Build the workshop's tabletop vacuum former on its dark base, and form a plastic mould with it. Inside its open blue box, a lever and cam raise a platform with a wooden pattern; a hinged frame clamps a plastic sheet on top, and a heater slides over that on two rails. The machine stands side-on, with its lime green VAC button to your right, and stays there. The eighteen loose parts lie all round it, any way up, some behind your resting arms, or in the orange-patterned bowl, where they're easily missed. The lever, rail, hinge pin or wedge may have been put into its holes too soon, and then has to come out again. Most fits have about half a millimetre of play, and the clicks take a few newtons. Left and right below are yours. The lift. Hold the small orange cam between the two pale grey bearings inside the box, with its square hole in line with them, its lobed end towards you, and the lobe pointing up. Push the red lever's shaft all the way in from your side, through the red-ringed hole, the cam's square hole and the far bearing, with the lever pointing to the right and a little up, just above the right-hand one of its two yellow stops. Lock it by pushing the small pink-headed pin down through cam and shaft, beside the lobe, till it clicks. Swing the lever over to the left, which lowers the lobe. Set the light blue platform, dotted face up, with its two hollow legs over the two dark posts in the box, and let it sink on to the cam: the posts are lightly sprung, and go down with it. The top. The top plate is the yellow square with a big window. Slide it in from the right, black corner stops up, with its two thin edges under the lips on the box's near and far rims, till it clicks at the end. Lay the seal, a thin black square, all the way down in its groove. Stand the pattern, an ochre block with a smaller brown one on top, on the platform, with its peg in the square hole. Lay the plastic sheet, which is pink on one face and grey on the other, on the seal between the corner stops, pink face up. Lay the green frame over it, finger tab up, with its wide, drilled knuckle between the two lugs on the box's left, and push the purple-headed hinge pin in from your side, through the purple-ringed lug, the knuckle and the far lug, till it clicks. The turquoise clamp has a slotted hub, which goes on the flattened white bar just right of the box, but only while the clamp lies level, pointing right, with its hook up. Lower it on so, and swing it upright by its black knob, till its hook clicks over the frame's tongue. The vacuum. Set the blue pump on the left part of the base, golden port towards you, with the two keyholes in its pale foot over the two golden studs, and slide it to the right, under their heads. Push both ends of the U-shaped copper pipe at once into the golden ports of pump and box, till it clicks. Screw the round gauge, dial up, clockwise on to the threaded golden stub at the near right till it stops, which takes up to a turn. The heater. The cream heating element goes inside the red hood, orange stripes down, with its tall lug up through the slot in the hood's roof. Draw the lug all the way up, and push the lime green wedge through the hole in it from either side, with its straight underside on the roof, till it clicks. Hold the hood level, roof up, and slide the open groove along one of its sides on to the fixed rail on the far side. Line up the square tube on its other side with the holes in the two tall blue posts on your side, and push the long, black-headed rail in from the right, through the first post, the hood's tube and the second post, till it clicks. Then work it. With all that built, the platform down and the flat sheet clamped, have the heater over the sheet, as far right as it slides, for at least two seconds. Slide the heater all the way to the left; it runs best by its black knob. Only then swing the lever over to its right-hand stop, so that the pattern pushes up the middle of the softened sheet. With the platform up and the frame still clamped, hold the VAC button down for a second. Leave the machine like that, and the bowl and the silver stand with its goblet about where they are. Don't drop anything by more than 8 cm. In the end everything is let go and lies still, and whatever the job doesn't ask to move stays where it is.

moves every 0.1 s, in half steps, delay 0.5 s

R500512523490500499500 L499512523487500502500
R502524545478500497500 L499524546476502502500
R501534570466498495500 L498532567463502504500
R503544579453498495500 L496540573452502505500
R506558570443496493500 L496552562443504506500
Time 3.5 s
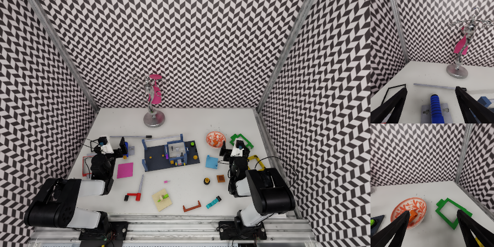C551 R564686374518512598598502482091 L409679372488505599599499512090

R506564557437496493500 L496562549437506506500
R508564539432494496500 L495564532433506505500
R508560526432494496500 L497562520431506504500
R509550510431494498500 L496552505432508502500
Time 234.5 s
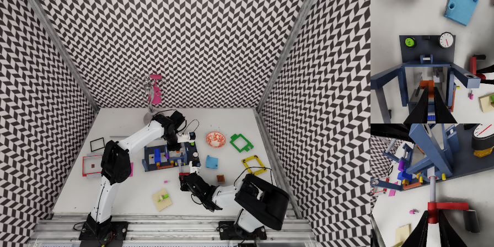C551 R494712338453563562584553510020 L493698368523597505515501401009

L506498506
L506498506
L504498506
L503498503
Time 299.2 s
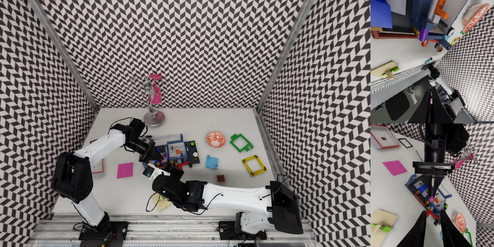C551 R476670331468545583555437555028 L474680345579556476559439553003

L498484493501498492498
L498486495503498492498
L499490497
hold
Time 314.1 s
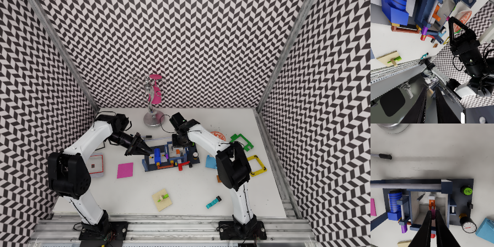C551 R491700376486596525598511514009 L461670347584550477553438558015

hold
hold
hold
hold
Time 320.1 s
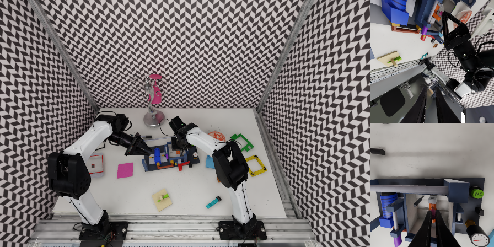C551 R490706376485596524598511514009 L461670347584550477553438558016

R494536498
R492536497
R494536498
R494536498
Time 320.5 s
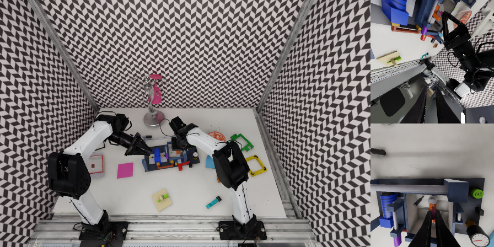C551 R490706376485596525598511514009 L461670347584550477553438558016

R492536497
R494536498
R494536498
R494536498
R494536498
R494536498
R492536497494500498492
R500522500496502499492
R505508504500502500492
R504508501
R501508498
R499508497
R497508497
R496508499
R496508501
R499508504
R502508507
R502508507
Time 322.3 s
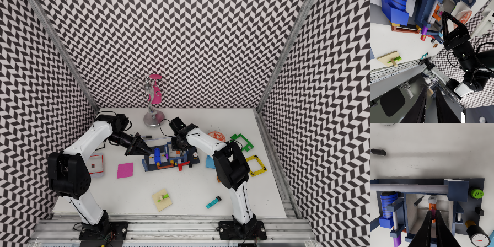C551 R490706376485596525598511514009 L461670347584550477553438558016

R504508506
R501508503
R498508499
R497512501
R497516501
R498516499
R498516499
R498518499496502501492
R497520497
R497522497
R497526497
R497526497
R497526497
R497526497
R497526497
R497526497494500500492
R497526497
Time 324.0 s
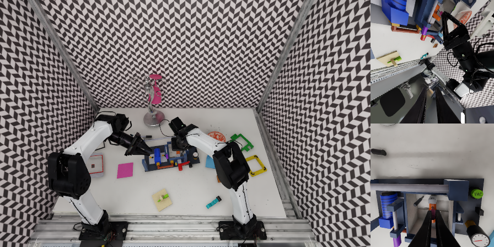C551 R490706376485595526598511514009 L461670347584550477553438558016

R497526497
R499526497
R499526497
R499526497
R499526497
R499526497
R499526497
R504516501498502499492
R507508504500504500492
R504508501
R499508497
R497508497
R497508497
R496508499
R494508500
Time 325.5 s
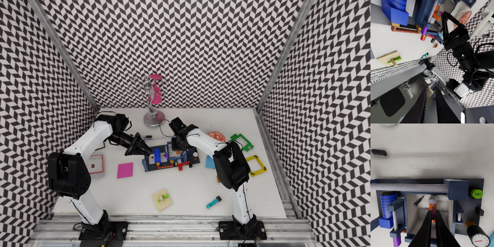C551 R490706376485595527598511514009 L461670347584550477553438558016

R497508503
R500508506
R502508507
R504508508
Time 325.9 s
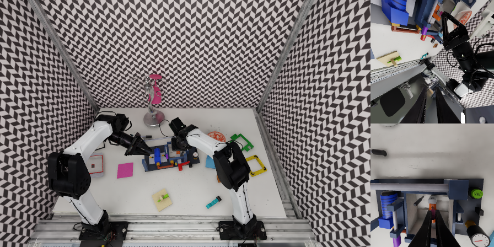C551 R490706376486595527598511514009 L461670347584550477553438558016

R501508504
R498508499
R496512499
R496516501
R498516499496500501492
R498516499
R496518499
R496520499
R497524497
R497526497
R499526497
R499526497
R499524497
R499526497
R499526497
R499524497
R499526497
R499526497
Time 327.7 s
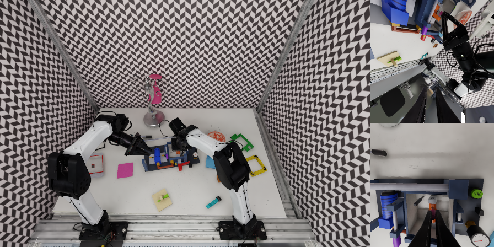C551 R490706376485595527598511514009 L461670347584550477553438558016

R499526497
R499524497
R499524497
R499526497
R499526497
R499526497 L504476508503500499493
R499524497 L506450515507502498493
R499524497 L509424516512504502488
R499526497 L512414508514504507493
R499526497 L510436497507504511500
R499526497 L515482480502508526500
R499526497 L519524470501512540500
R499524497 L522554467502514549500
R499526497 L518564472508512556500
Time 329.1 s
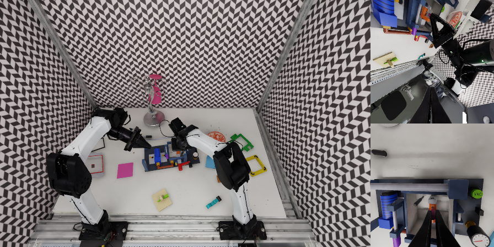C551 R490706376485595528598511514009 L462661351584551481552433553000

R497526497 L512566485514508558500
R499526497 L507564492520506558500
R499526497 L504560499527504556500
R499526497 L503556503530502555500
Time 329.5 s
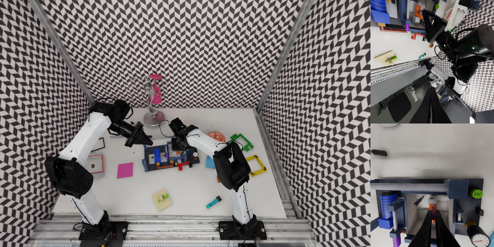C551 R490706376485595528598511514009 L466655349578560479561436546000

R499526497 L503550510535498552500
R499524497 L502540513540496550500
R499526497 L504530518546494545500
R499526497 L506520521551492543500
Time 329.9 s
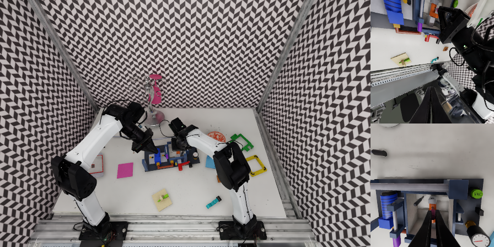C551 R490706376485595528598511514009 L471663344558578477579452538000

R499526497 L507506523555490538500
R497524497 L510496527559488533500
R497524497 L511486529562486528500
R499526497 L512478532564484524500
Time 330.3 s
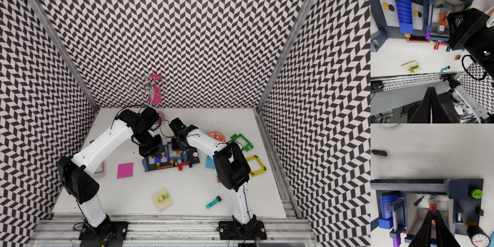C551 R490706376485595528598511514009 L474670342536592486590469529000

R499526497 L517468529568482519500
R499526497 L519460530569482515500
R499524497 L521450524569480509500
R499526497 L523442525571480503500
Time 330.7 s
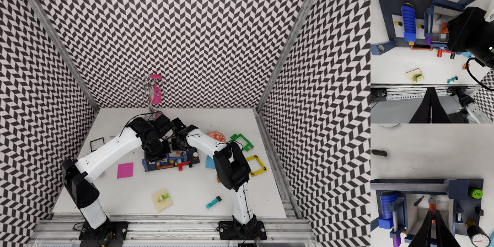C551 R490706376485595528598511514009 L479673341519598505595481523000

R497526497 L523434519571478497500
R499524497 L523426514570478492500
R499526497 L523418508570478486500
R499524497 L522414503569478483500
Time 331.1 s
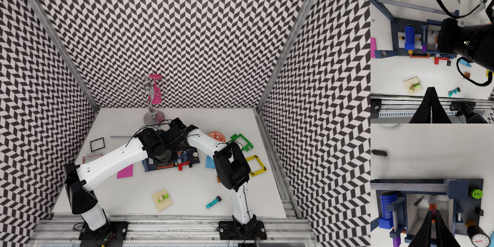C551 R490706376485595528598511514009 L484671340508595530597485520000

R499524497 L525422496568478479500
R499526497 L530432491568480475500
R499526497 L528476499554482478500
R499524497 L526510511543484481500
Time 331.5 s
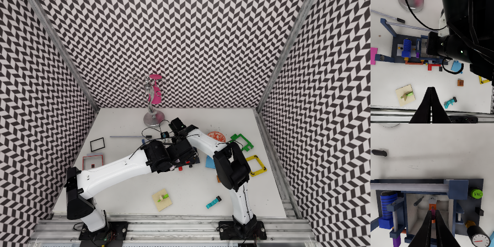C551 R490706376485595528598511514009 L491665338506583555596480520000

R499524497 L524534521533484484500
R499526497 L519524519526488486500
R499526497 L519536517521490488500
R499526497494502500492 L516548514518492491500
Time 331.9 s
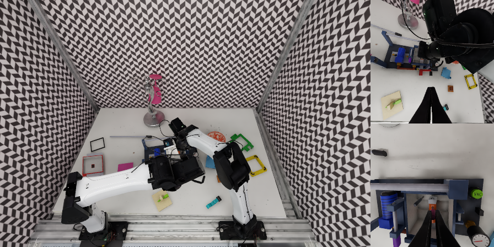C551 R490706376485595528598511514009 L497660333509566575594469516000

R497524497 L514566515515492494500
R497524497 L512554515514494496500
R499524497 L508554513513494494500
R497524497 L504554512513494492500
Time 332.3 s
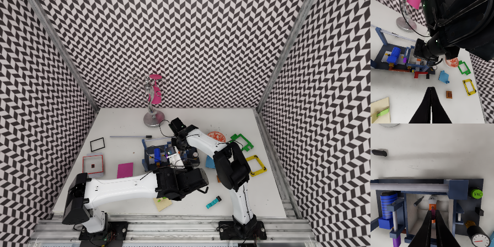C551 R490706376485595528598511514009 L500667334508558581591463517000

R499526497 L499568510513494494500
R499526497 L499556510512494496500
R499522497 L494554511512494496500
R500520500 L490554509513494492500
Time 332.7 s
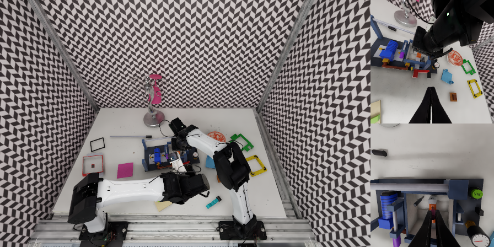C551 R490706376485595528598511514009 L502678334508557582591463517000

R502516501 L482568509513494494500
R502516501 L484556509514494496500
R502514501 L483550511515494494500
R502510501 L483540511513494492500
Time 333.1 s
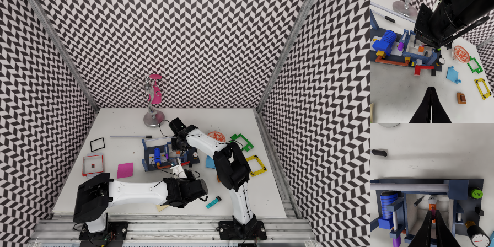C551 R490706376485595528598511514009 L501690334508557582591463517000

R502508501 L477542511513494494500
R501508503 L478536509513496498500
R503506503 L487522521513496498500
R503504503 L492510531513496498500
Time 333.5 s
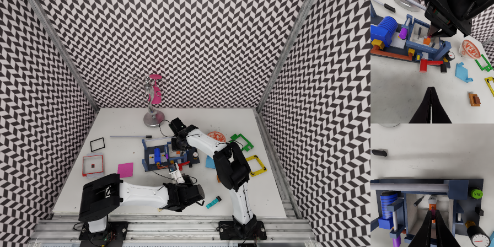C551 R490706376485595528598511514009 L499702333508557582591463517000

R503502503496502501492 L494502536511496498500
R501500503 L491504533511496499500
L491506526510498501500
R501498503 L493508521508498503500
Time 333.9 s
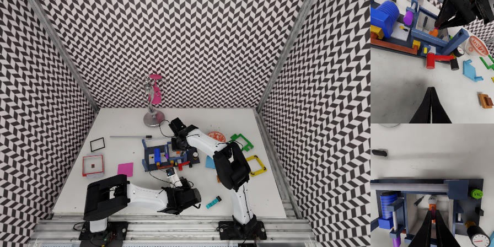C551 R490706376485595528598511514009 L497710333509556582590461517000

R503500503 L492504518507498504500
R503498503 L490500518507498504500
R503498503 L490498518508498503500
L492498518506498502500
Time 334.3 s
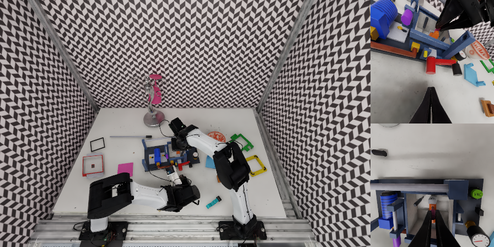C551 R490706376486595527598511514009 L497711337509554584589458517000

L490500516506498502500
L490502511505500504500
L491502508505500504500
L492502506505500504500
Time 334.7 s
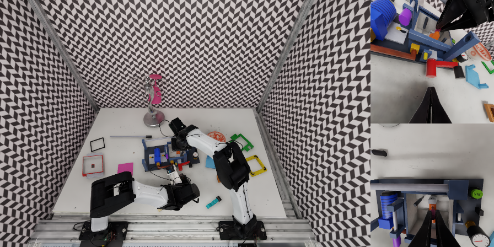C551 R490706376486595527598511514009 L497712338509553584589459517000

L489502507505498504500
L489502507505498504500
L489502507505498504500
L492500506505498504500
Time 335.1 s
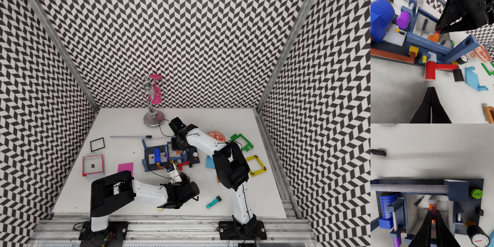C551 R490706376486595526598511514009 L497712340509553584589458517000

L494496504
L497494503
L497496503
L497496501
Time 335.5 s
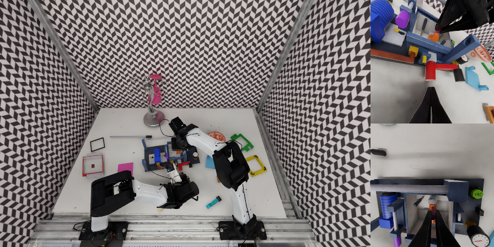C551 R490706376485596526598511514009 L496712340509553584590458516000

hold
hold
hold
hold
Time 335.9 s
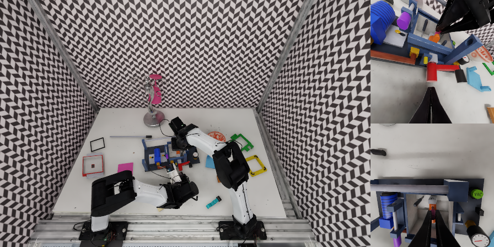C551 R490706376485596526598511514009 L496712340509552585590459516000

L499500502
L498498506501498498500
L499498508
L499498510
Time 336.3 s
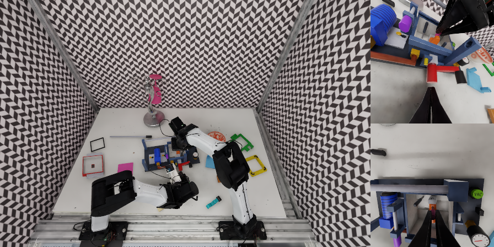C551 R490706376485596526598511514009 L496712341508551586590459516000

L501498511
L501498509
L502498507
L502498507
L504500508
L503500510
L501500509
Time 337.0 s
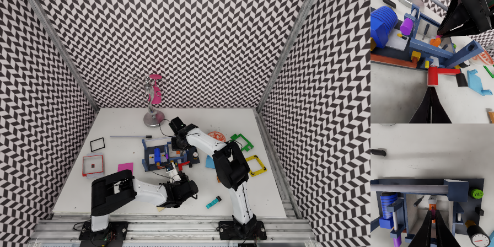C551 R490706376485596526598511514009 L495712342507551586590459517000

L502500505
L503500503
L503500503
L503500503
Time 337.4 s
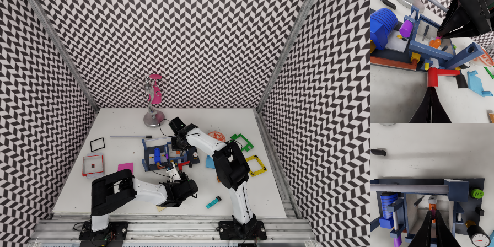C551 R490706376485596525598511514009 L495711343507551586590459517000

L503502503
L503502503
L503500503
L503500503
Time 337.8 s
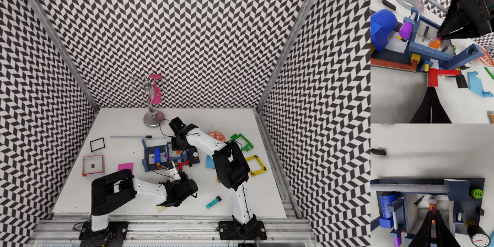C551 R490706375485596525598511514009 L495711343507550586590460517000

hold
hold
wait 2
R498502499
R496504499
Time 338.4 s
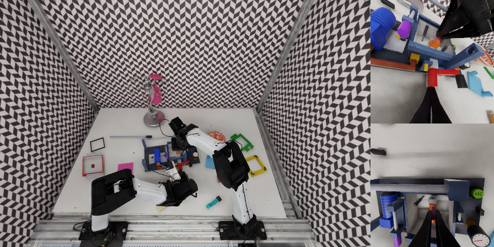C551 R490706375485596525598511514009 L495712343508551586590459516000

R494508498
R496510501
R497512501
R497514501
R496518501
R496520501
R496522501
R496522499
R496522499
R496522499
R496520499
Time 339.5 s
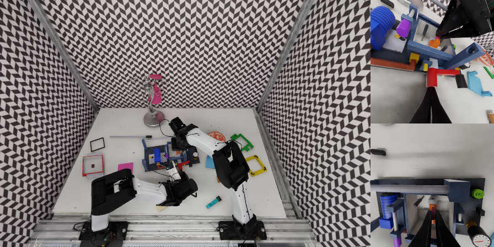C551 R490707376485596525598512514009 L495712343508551586590459516000

R496520499
R497520497
R497522497
R497520497
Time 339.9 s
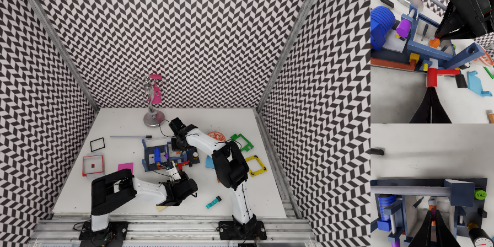C551 R489708376485596525598512513009 L495712343508551586590459516000

R497518497
R497516497
R497516497
R497516497
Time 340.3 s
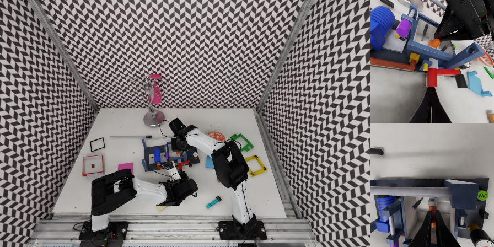C551 R489709376485596525598512513009 L495712343508551586590459516000

R499516497
R499514497
R499514497
R499514497
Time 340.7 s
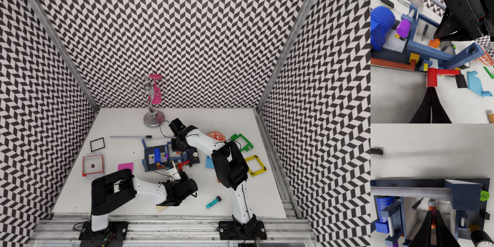C551 R489709376485596525598512513009 L495712343508551586590459516000

R499514497
R499514497
R499514497
R499514497
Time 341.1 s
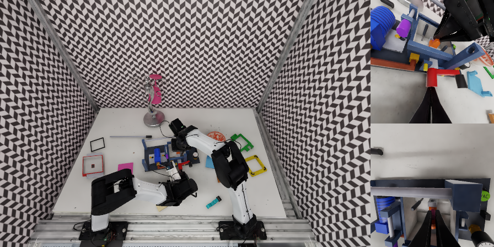C551 R489709376485595526598512513009 L495712343508551586590459516000

R499514497
R499514497
R496518499
R496522501
R496526501
R494530500
R494530500
R494532500
R494532500
R494532500
R494532500
R494532500
R494532500
R494532500
R494532500
R494532500
R494532500
R494532500
R494532500
R494532500
R494532500
R496520501
R497506501502498501492
R497506501
R497508501
R497508501502500501514
R497508501502500501508
R497508501502500501505
hold
R500496500
R503496499
R503496497
R507480492
